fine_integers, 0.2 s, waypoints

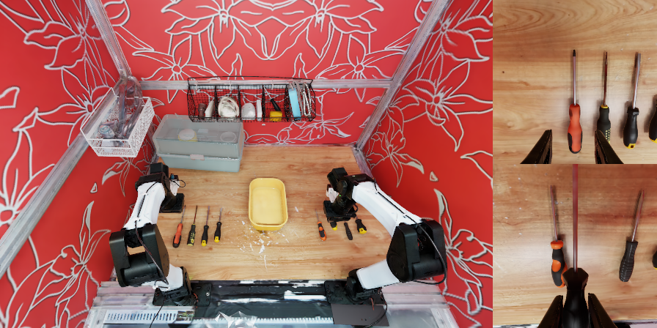R 242 -267 96, -1 0 -100, -3 -100 0, 22. L 281 364 115, 17 0 -99, -1 -100 0, 40. Camera -142 77 892, 65 0 -76, -1 -100 0
24155,-26673,9612,31382,-403,-84,2173,28110,36351,11473,31290,-211,2671,4003

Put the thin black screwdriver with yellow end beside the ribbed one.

23663,-28741,6467,31640,690,324,0,28104,36364,11426,31358,-202,2699,4008
